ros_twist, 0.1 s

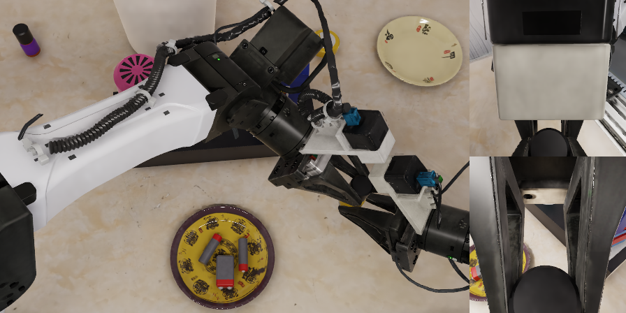R 207 -163 162, 45 79 -41, 87 -50 -1, 27. L 213 -155 202, -45 -78 -44, -87 50 0, 25. Camera 3 -2 745, 41 -2 -91, -1 -100 2

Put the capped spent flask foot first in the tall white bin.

right_twist: {linear: {x: 0.001, y: 0.000, z: -0.008}, angular: {x: 0.00, y: 0.00, z: 0.00}}
right_gripper: {position: 0.000}
left_twist: {linear: {x: -0.002, y: 0.001, z: 0.007}, angular: {x: 0.00, y: 0.00, z: 0.00}}
left_gripper: {position: 0.000}
